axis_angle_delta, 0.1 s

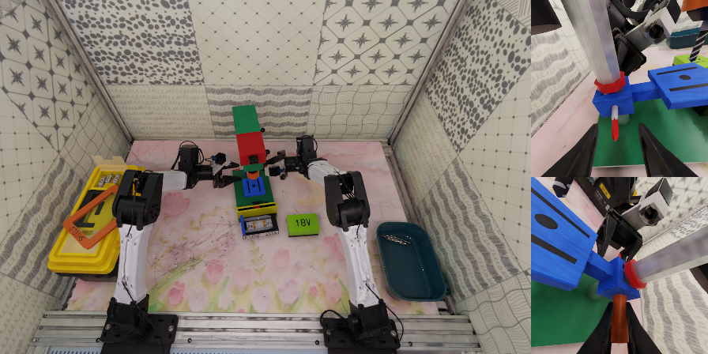R 537 -20 82, 12 96 -26, 63 13 76, 17. L 516 76 68, 23 -94 -24, -96 -18 -20, 53. Camera -120 -50 883, 60 2 -80, 2 -100 0

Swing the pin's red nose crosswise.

right position: 0.0 0.0 0.0; rotation: 0.46 -0.85 0.25 0.1; gripper: 1.0
left position: -0.1 0.5 1.0; rotation: 0.24 -0.97 0.02 16.2; gripper: 4.9
